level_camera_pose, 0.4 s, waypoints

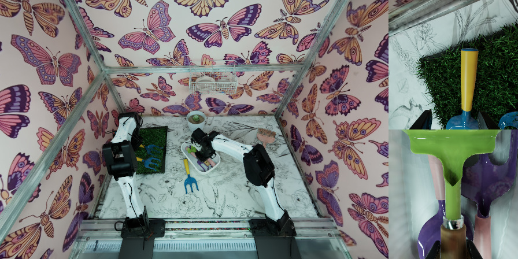R 41 850 474, -12 98 14, 78 0 62, 22. L -362 789 484, -28 94 -20, 28 28 92, 43. Camera 905, -1 77 63, 100 1 0
R510713369488598514578500562022 L409697371472594480528528592043

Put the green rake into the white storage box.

R510712370485597519580500560000
